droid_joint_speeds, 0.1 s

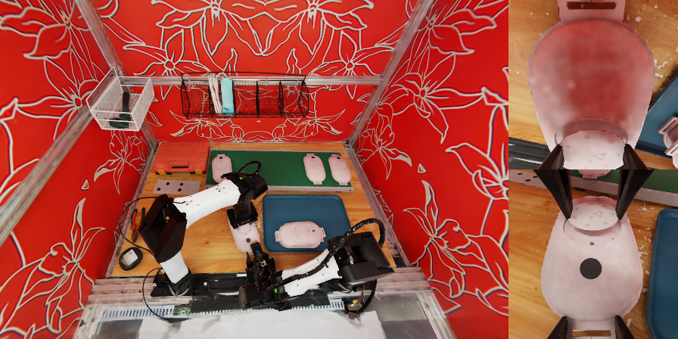R joints 100 105 48 -14 62 68, 92 41 58, 84 31 -44, 35 -94 1, 37. L joints -48 97 74 -69 4 -68, 187 76 99, -7 -3 -100, 35 -94 1, 48. Camera -150 61 856, 63 -4 -78, -3 -100 2

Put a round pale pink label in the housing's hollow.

[0.00, 0.00, 0.00, 0.00, 0.00, 0.00, 0.74, 0.01, 0.00, -0.01, 0.00, 0.00, 0.01, 0.54]
